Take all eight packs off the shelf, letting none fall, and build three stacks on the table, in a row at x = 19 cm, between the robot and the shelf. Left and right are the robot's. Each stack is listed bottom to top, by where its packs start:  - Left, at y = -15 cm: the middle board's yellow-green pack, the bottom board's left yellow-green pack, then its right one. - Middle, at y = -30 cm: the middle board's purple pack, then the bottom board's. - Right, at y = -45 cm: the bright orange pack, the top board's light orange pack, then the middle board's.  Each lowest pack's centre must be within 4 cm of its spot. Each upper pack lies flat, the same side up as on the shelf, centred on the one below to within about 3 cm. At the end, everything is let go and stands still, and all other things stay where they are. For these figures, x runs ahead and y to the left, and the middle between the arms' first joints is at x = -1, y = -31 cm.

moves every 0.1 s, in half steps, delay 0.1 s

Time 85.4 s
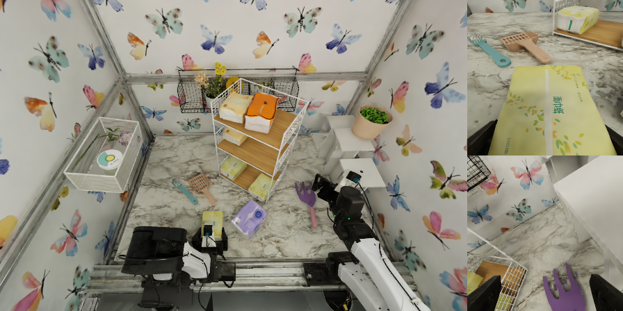C551 R589674362511532594588541476090 L472715326498537593600502502089

L479482447465494506500
L476472444465494508500
L472466445466494512500
L476442460473498515500
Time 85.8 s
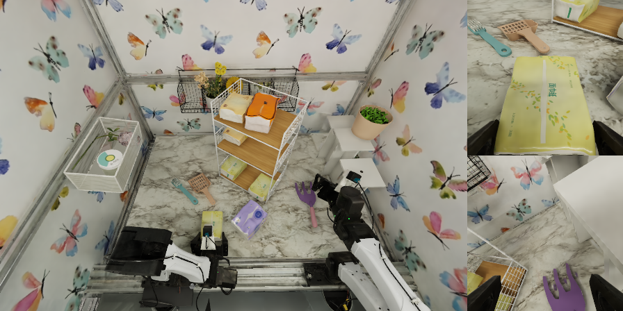C551 R589674362511532594588541476090 L473711318499550586600501501089

L481420474481502515500
L494412499491514521500
L502418518497526532500
L504454534502536541494
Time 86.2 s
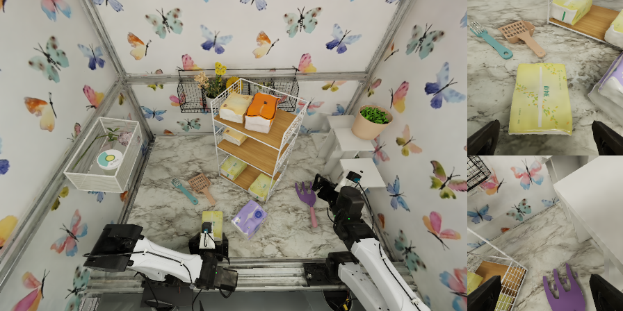C551 R589674362511532594588541476090 L475699317502556583600502496089

L508478543504542542494
L519496545503546540488
L524502541501550539490
L535496543503552536488
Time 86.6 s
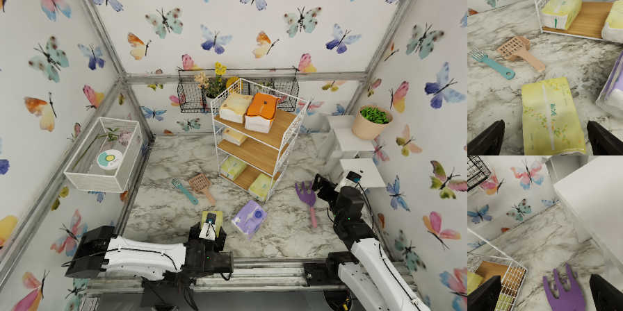C551 R589674362511532594588541476090 L473697324504556583597519483077

L539494542504554532493
L544492547506558534490
L549488550510562533493
L555484557513568536488
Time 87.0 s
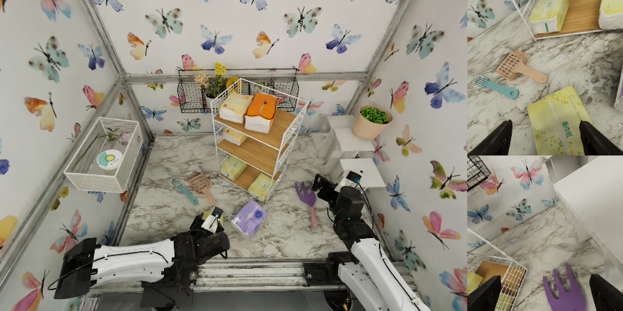C551 R589674362511532594588541476090 L472698333508556582584541464061

L558480560517572537491
L562474569522578540488
L563468575527584543489
L569454588536588547488
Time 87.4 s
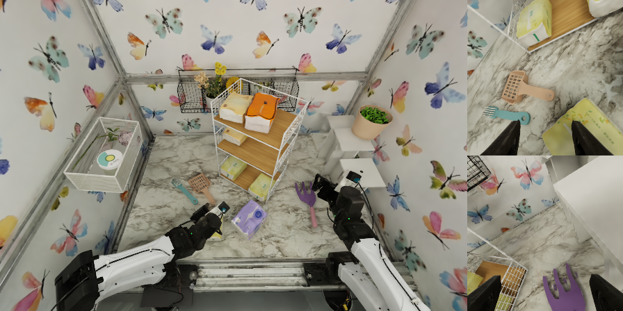C551 R589674362511532594588541476090 L473699342514557581563558449047

L573440598545594549488
L573436606550598554488
L573428616556600554488
L573422626560594552488
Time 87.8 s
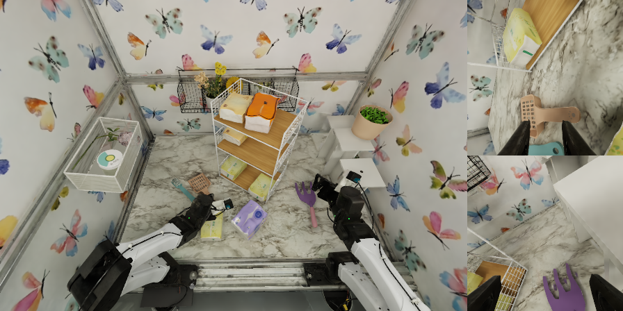C551 R589674362511532594588541476090 L474702359524558578514577438026

L571426631563588549488
L569442615552566529489
L563456600542546511491
L558464570530530497493
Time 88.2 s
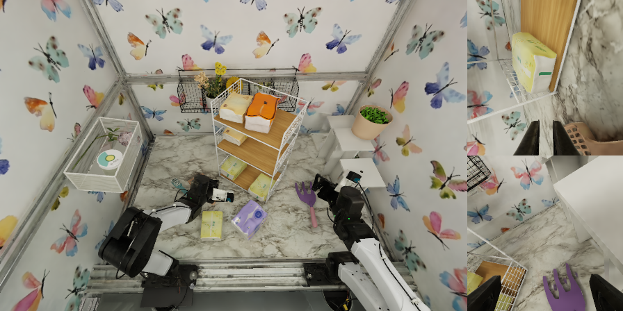C551 R589674362511532594588541476090 L477702376533555577480584449010

L549462552522518491495
L541454533520514487500
L535448525519512485500
L533452517517512486500
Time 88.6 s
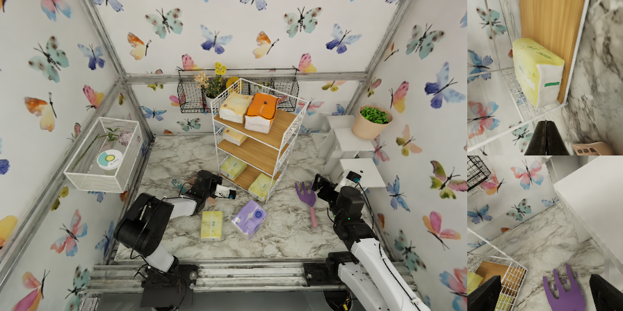C551 R589674362511532594588541476090 L480703382535552578475585454000

L530456515515512486500
L530458513513512487500
L529460511511510487500
L525464510512508489500
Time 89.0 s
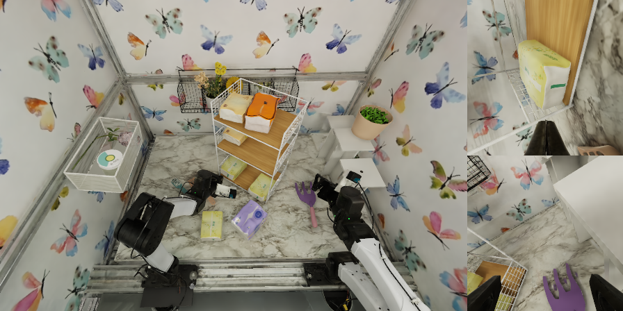C551 R589674362511532594588541476090 L482701383538549578476587457000

L518474506508506492500
L511486502503504495500
L506494501
hold
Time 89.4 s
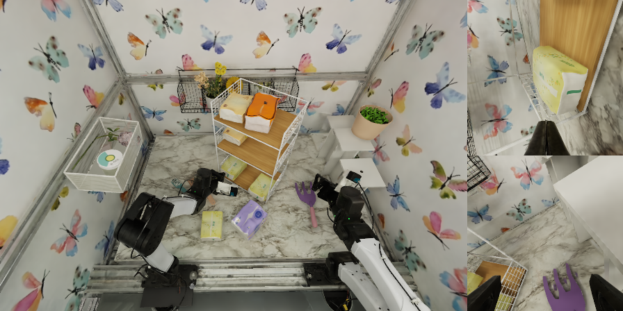C551 R589674362511532594588541476090 L484698384542544579478590462000

hold
L497504497
L498504499
L495504497
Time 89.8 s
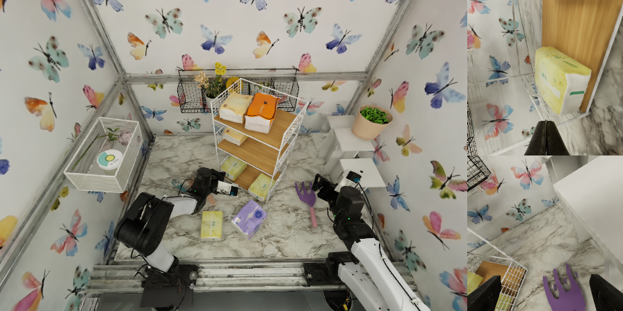C551 R589674362511532594588541476090 L484697385542544579478590462000

L496504499
L498504499
L498502499
hold
hold
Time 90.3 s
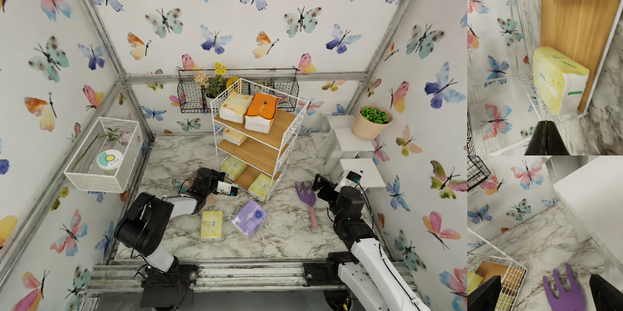C551 R589674362511532594588541476090 L484698384542545579478589461000

hold
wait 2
L506496507504506499500
L512496514505512497500
L523500538505516497500
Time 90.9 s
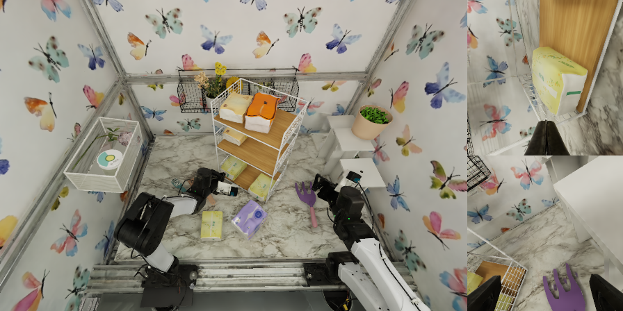C551 R589674362511532594588541476090 L484698384543545578478589461000

L531504562507518496500
L545512578507512496500
L558516579507506496500
L558520570505504497500
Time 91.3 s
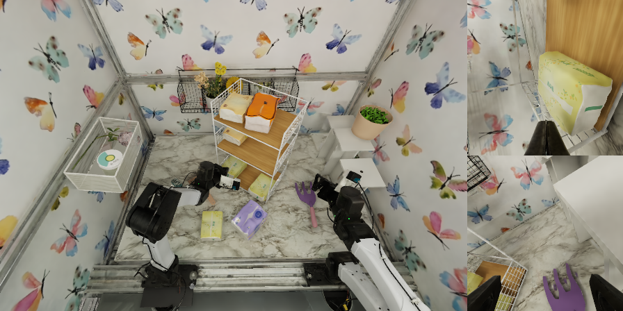C551 R589674362511532594588541476090 L489699396547543577478590463000

L554520563
L535538533494502501500
L516558508485502506500
L493596473471500515500
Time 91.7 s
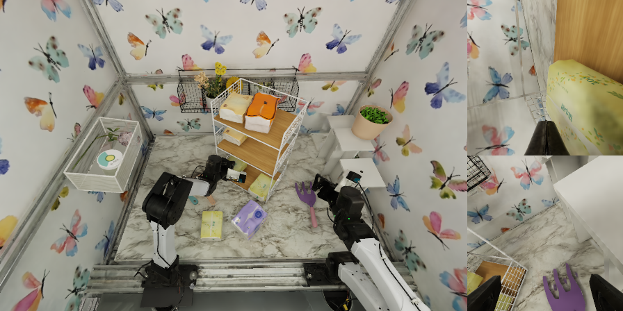C551 R589674362511532594588541476090 L496702404548543576478590464000

L482628449460500522500
L474644436455502525500
L473654428451502528500
L472660426449502529500
